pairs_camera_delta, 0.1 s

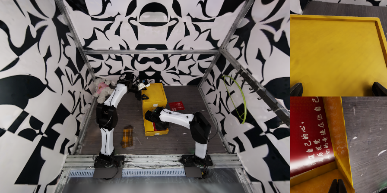R 152 238 853, 37 46 80, 93 -19 -32, 0. L 9 -25 868, 80 27 53, 15 77 -62, 89. Camera 894, 2 -63 -78

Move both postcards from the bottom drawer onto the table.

R: position x=-32 y=-16 z=-3 rotation rx=+3.6 ry=-6.5 rz=+4.7 | L: position x=-2 y=+4 z=+12 rotation rx=-0.5 ry=-1.7 rz=+0.1 grip=+1
